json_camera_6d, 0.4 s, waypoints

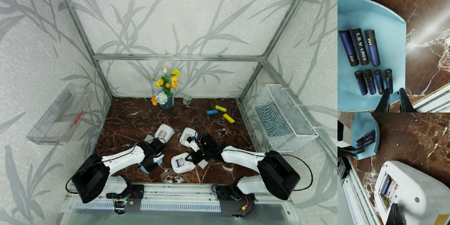R 112 283 835, -71 44 55, 59 -4 81, 0. L -111 333 831, 1 64 77, 68 56 -47, 14. Camera 892, 0 -62 -78
{"right": {"position": [0.112, 0.283, 0.835], "rotation": [-0.377, -0.897, 0.232, 0.591, -0.040, 0.805], "gripper": 0.000}, "left": {"position": [-0.111, 0.333, 0.831], "rotation": [0.736, -0.525, 0.428, 0.677, 0.565, -0.472], "gripper": 0.014}}

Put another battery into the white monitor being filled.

{"right": {"position": [0.122, 0.294, 0.844], "rotation": [-0.378, -0.885, 0.273, 0.637, -0.035, 0.770], "gripper": 0.000}, "left": {"position": [-0.114, 0.332, 0.833], "rotation": [0.720, -0.534, 0.444, 0.694, 0.560, -0.451], "gripper": 0.015}}
